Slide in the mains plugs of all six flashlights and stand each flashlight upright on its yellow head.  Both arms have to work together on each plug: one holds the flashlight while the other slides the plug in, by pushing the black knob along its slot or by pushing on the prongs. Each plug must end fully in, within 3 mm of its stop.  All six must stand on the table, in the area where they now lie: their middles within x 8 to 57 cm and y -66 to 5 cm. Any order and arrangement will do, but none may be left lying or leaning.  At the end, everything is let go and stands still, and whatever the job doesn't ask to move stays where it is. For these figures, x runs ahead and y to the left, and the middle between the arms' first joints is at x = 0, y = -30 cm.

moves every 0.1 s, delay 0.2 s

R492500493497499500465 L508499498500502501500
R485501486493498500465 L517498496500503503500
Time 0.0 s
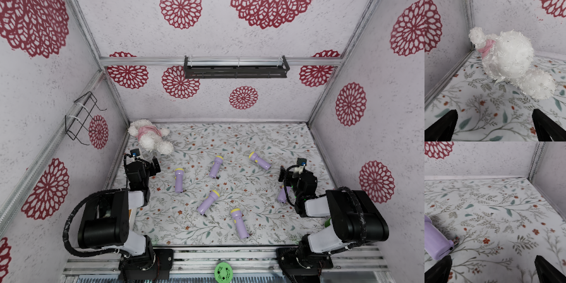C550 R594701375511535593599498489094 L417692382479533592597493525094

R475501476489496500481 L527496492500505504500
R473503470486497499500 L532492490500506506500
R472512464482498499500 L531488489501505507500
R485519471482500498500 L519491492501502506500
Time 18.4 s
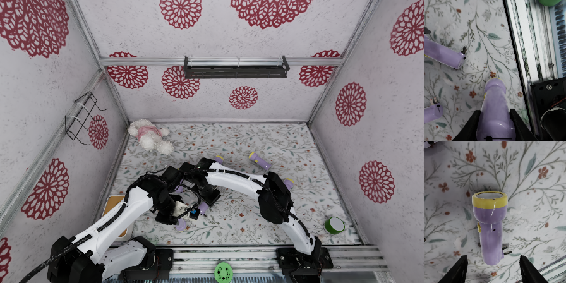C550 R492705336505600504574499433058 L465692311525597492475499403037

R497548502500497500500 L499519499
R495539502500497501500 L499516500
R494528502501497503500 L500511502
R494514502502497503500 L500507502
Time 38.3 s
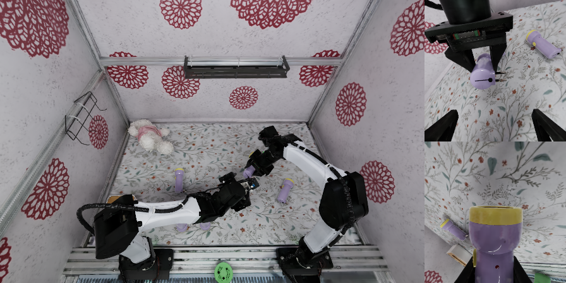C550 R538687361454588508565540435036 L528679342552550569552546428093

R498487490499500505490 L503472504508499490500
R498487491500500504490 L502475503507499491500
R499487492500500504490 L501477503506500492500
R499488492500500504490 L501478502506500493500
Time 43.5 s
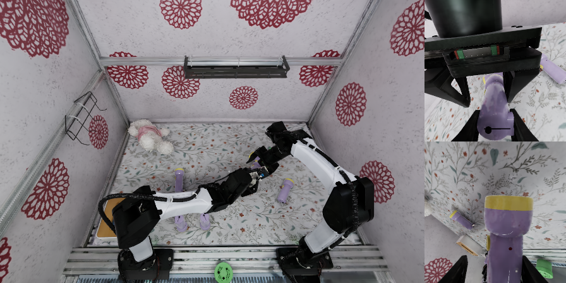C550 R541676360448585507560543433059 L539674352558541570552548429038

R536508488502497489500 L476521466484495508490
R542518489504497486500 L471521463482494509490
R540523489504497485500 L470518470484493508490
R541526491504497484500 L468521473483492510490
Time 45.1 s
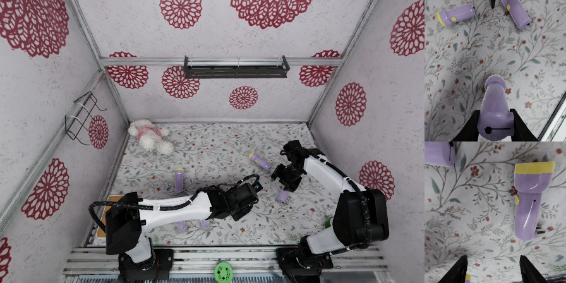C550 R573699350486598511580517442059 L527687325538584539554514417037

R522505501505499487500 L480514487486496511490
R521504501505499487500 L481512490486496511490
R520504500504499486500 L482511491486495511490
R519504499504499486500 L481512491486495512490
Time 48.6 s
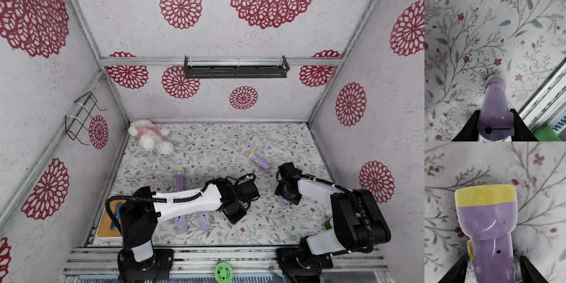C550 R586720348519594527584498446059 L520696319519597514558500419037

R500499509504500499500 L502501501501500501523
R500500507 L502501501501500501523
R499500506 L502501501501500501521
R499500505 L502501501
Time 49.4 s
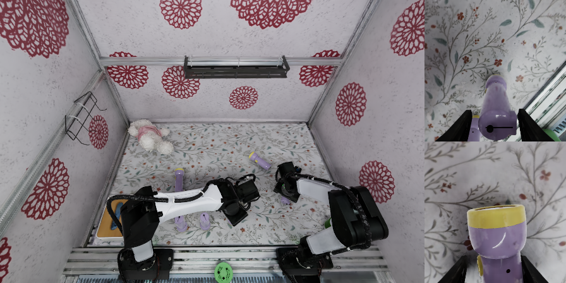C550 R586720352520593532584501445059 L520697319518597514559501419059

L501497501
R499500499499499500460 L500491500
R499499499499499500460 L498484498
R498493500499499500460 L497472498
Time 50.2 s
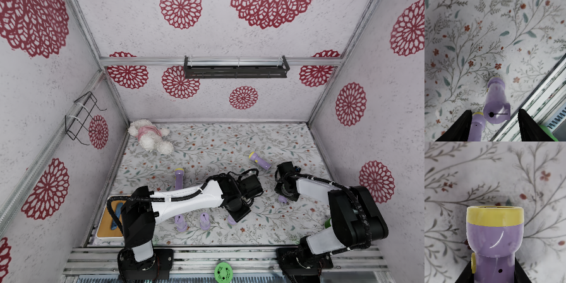C550 R586720352521593530584499446035 L522688320521596517559501419059

R481462506500500507490 L504488508509501499500
R477469501497500509490 L511488513513501497535
R473473498494499510490 L518489519516501495535
R472473500495499511490 L519490519516501494518
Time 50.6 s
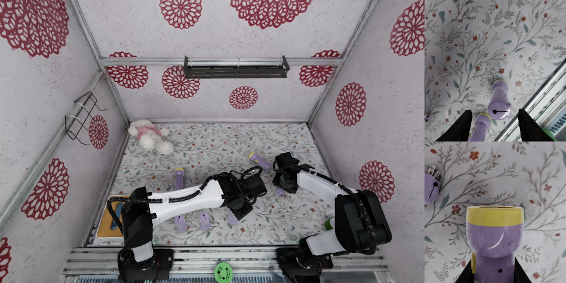C550 R580709356516593532586502449035 L524684322521595524559508419067

R468472504496499512490 L523490523519502493500
R466475502493499514490 L526491526523502493500
R464475502492498515490 L527493527526503493500
R463474503492498516490 L526496526527502493500
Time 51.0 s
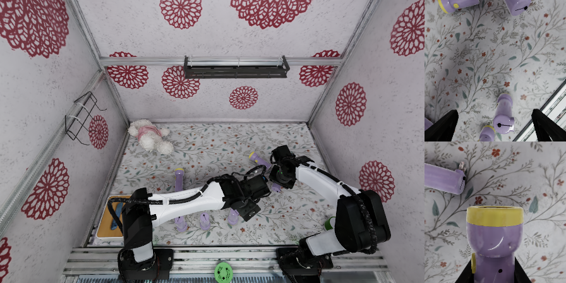C550 R572701357508595529587508451035 L529681327526589538559517421093

R466476500492498517490 L523496525527502493500
R468478499492498517490 L522494525527502493500
R477484497494499513490 L517493519521501494500
R479485497494498513490 L515492517521501493500
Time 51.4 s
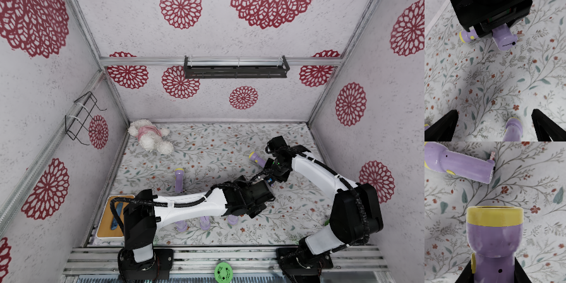C550 R562694360493597522587517453035 L536680334533573559559533426093

R480485498494498513490 L514492515521501493500
R481485500495498512490 L511494513519501495500
R482484501496498512490 L512491512519501494500
R484485500496498512490 L511490511519501493500
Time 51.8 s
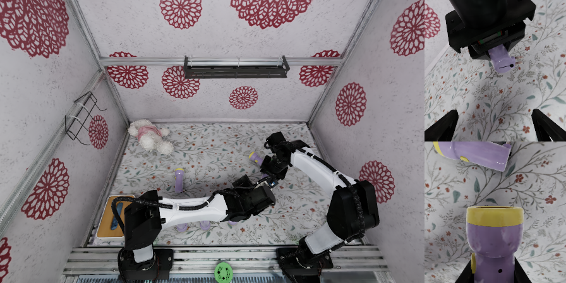C550 R557692360484597517586522454035 L540680338537560571560543432093

R486486500496497512490 L509493510519501494500
R489487501497498510490 L507495507515501495500
R490487501496497511490 L508492508517501494500
R488486501496497513490 L508491507520501493500
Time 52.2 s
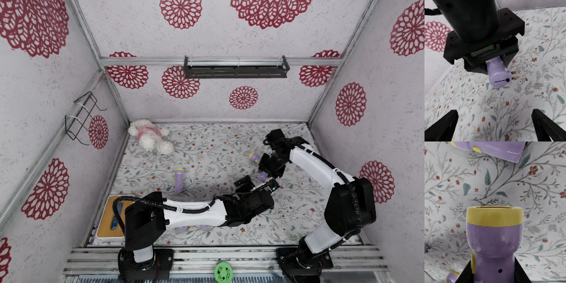C550 R553690360476596513585527454035 L542678340540547578561550439093

R490487501496497512490 L506493506518501494500
R491488500497497512490 L506493504516501494500
R491488500497497511490 L505490504515500493500
R492488500498498509490 L503489503512500494500
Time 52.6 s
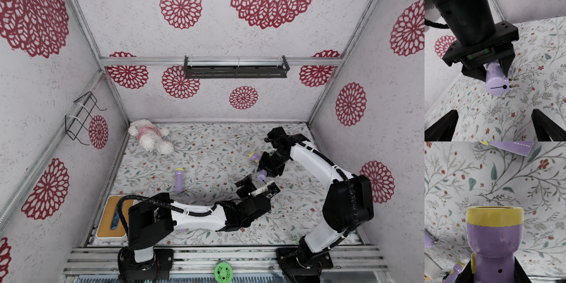C550 R552689360469595509583532455035 L544679342543534584562556446093

R493489501499499507490 L502492501508500496500
R494489500500499506490 L500494501505500497500
R495490501500499505490 L499496500503501498500
R496490501500499505490
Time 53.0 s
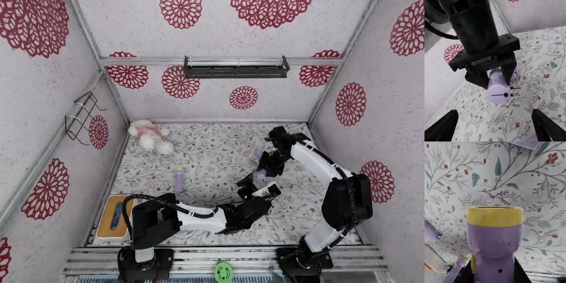C550 R551688360465594507583534455035 L545677343544525586564558450093

R497491501500500504490 L498501499
R498495500
R499498499
L501498500
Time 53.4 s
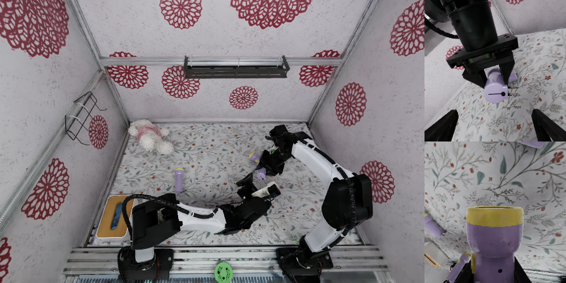C550 R550686360462592507582537456035 L545676343544524587565559451093

hold
hold
hold
hold
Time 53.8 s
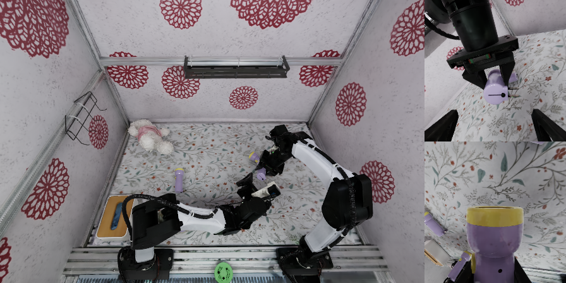C550 R550686360461592506581537455035 L545676343545523587565559451093

L506502508498500499500
L512503517496500498500
L518504525495500498500
L520506532494499498500
L515507526495500499500
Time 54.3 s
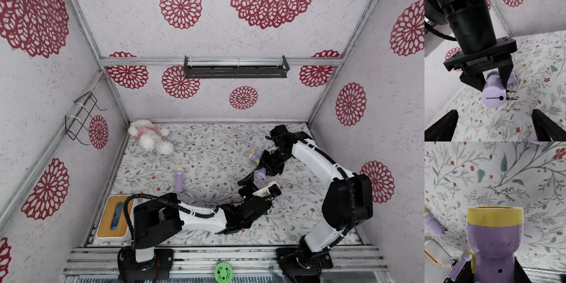C550 R550686360461592506581537455035 L547676344546523586565558450093

L512507517496500500500
L507506508497501500500
L506504505
L503503505498500499460
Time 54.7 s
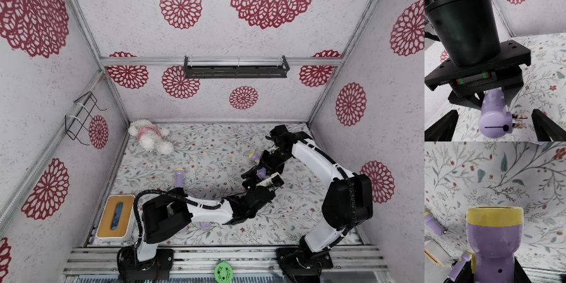C550 R550686360461592506581537455035 L551677352545525586566556449093

L502502505498499499460
L502502505498499499460
L501501506498498499460
L501502505498499500460
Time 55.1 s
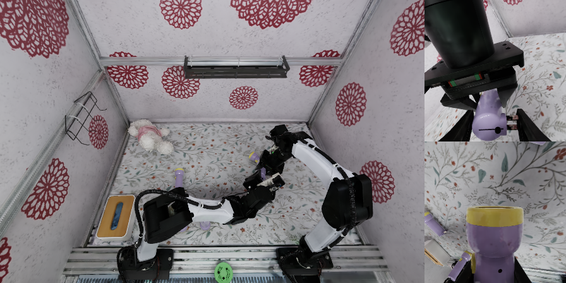C550 R550686360461592506581537455035 L552678351546526585565555448050

R497499499 L502504502498500500464
R497499499 L501504501498500500464
R497499500 L500503501499500500464
R497499499 L500503501
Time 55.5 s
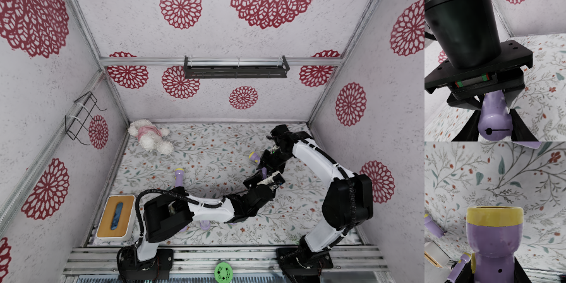C550 R551686360462592507581537455035 L552677353545526585566555448037

R497499500 L499503501
R497499499 L499503501
R497499499 L499503501
R497499499500499501525 L499503501
R497498500500499501525 L499503501
R500492499500499501522 L500503500
R508486500 L500495498
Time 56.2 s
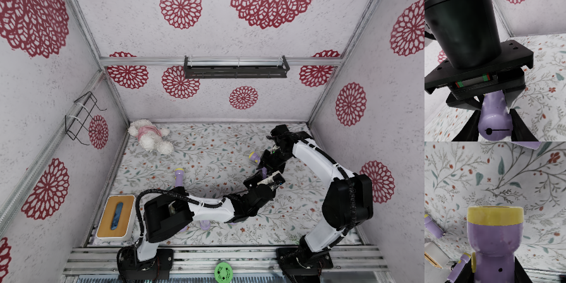C550 R550686360461592506581538455058 L552679353545528585566553447037

R516476497 L501488496
R520465496 L501489495502500499490
R519471496 L501490495
R519487498500496497500 L494495493496500501490
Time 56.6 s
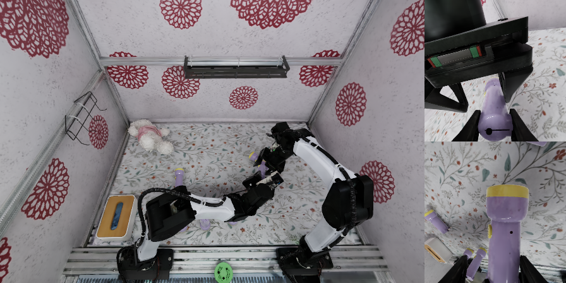C550 R550681361460591507581539456058 L551681354544529585566554447037

R519504501499493496500 L489499491491500502490
R519519512502487495500 L484502488486500504490
R518530524505483495500 L482503487483500504490
R515532523504484495500 L485503488485500503490
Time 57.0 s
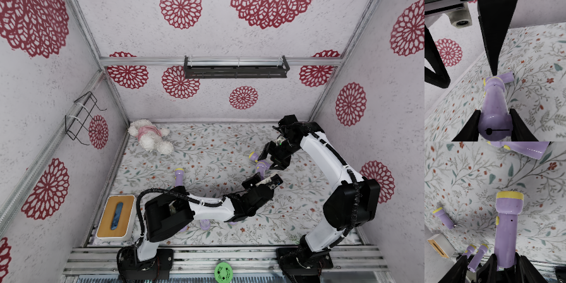C550 R553673363458590510582542460058 L550682352544534583564553444037

R514534528507482496500 L486506488484500504490
R514533531510479496500 L486506488482500504490
R513526526508483496500 L489501491486500502490
R513527527509482496500 L487499492484499502490
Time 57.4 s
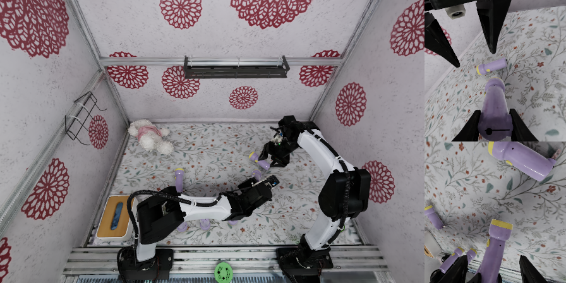C550 R556681369459591508588542476058 L545686348542549576560548436037

R513527528510479496500 L485499492483499503490
R515530530512476496500 L484500492480499504490
R515533530512475495500 L483501491478499505490
R514532527512474495500 L483502490477499506490
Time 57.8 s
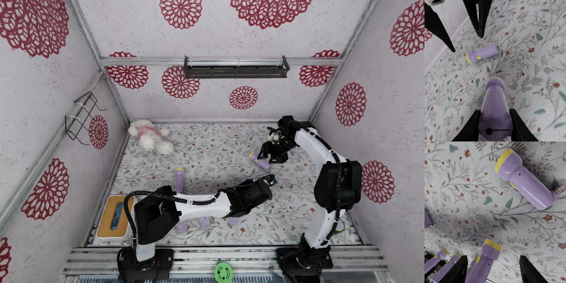C550 R558689378458590509591542500058 L542689344539565566557539428037

R513527525512474496500 L483503490477499507490
R512520518509481496500 L486504491483499506490
R512519515509481496500 L486508490483499507490
R511519512508482496500 L486512491482499508490
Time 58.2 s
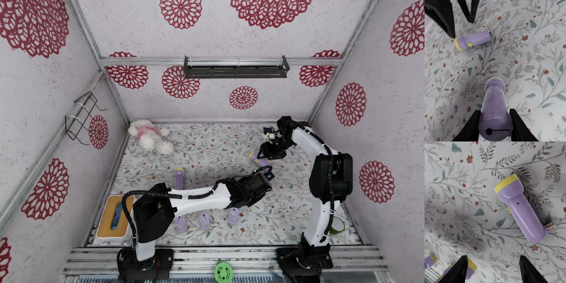C550 R560695385458590510589539523058 L539689343536576554556528422037

R510519511507483497500 L488511493484499507490
R511520510506484497500 L489512495484499508490
R510519508505484497500 L489515494484499508490
R510517509506484497500 L490514494483500509490
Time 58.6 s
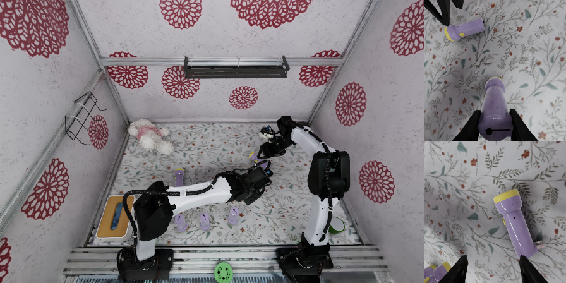C550 R561698389457590511584534543058 L537688341533585542555518419037

R509515506504488497500 L490513495486499507490
R510516505505485497500 L489512494484499508490
R510517505506482497500 L489512493481500509490
R510516504505485497500 L491510494484500508490
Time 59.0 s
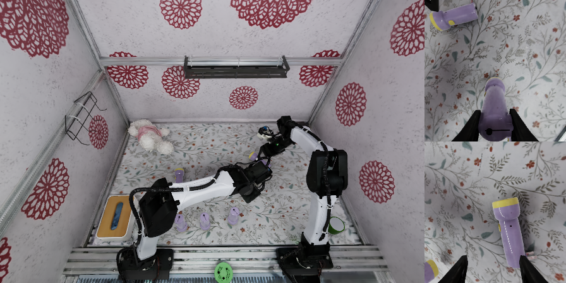C550 R561699391457590512578530555058 L536690340530590532554512417037

R509516503504487497500 L489511494485500508490
R509515501503488498500 L487512492486500509490
R508514500501492498500 L490510493488500507490
R508514500499495498500 L491510495491500506490
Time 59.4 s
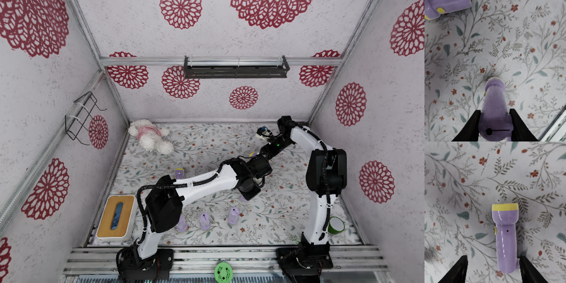C550 R562700393457589512569524568058 L536690340526594522554504416037

R508514500498498498500 L490509495494500505490
R508514499497499499500 L491508496495500505490
R508514498497500499500 L493507498496500504490
R508514498497500499500 L493507498496500504490
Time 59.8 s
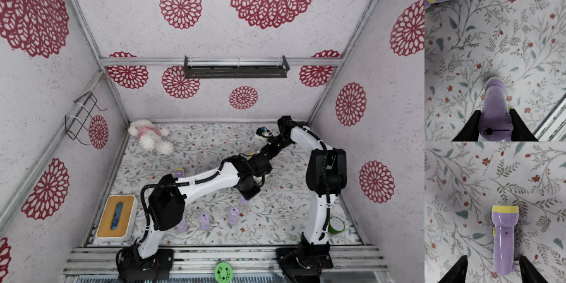C550 R562700393456589513565522573058 L535691339524596516554501416037

R507512498497500499500 L494507499497500504490
R505509497 L496505499498500503490
R503505498 L498502499
R501502497
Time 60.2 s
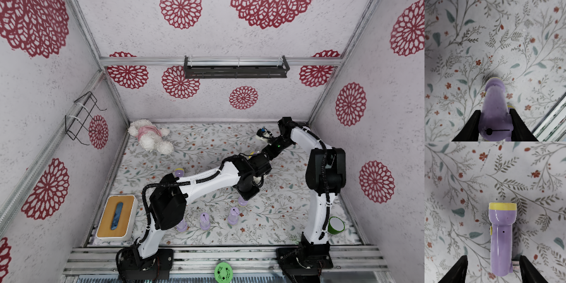C550 R563703393457589511565523572058 L534693338520597513555500416037

R501502497
R501501498
R501502498
R501501498
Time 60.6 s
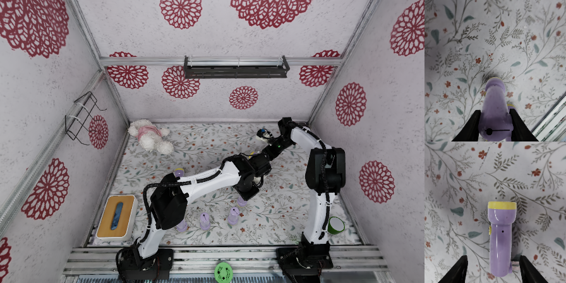C550 R563704393457589511565523572058 L533693338520597513555500416037

R501501498
R501501499
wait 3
R499513502 L500503500
R498526505 L500505500
R496537506500501499500 L500508500
R493543509 L500511500
R493532509 L499512499
R492519510503501500500 L498511499
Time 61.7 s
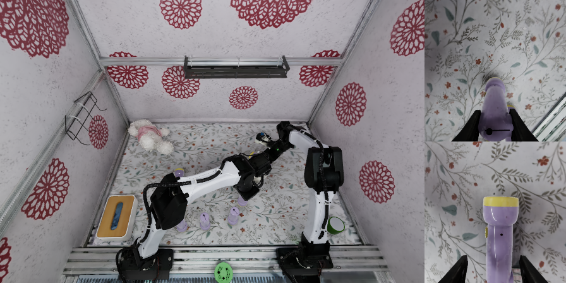C550 R564714392458590508566525571058 L534693339521597513554500416037

R492506510504501501500 L499509499
R493501508503501501500 L499507499
R494501505 L498507499500500501523
R494501502 L498507499500500501523
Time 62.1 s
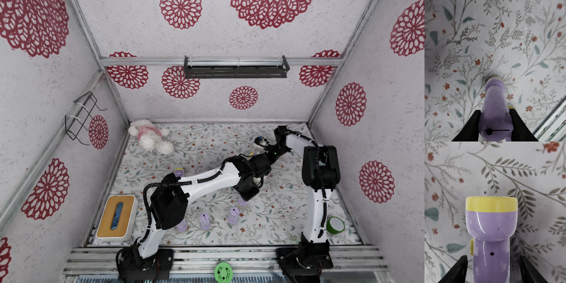C550 R563718394458590510566523571058 L534694339521597513554500416037

R495501502 L498507499500500501521
R495501501 L497506498
R495501501 L498504498
R496501501 L499502499
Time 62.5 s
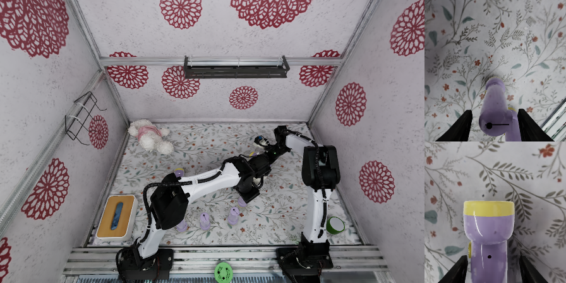C550 R563718395458590511566523571058 L534695339520597513554500416059

R498501500
L500499499
hold
R500499500500500500460 L499492498
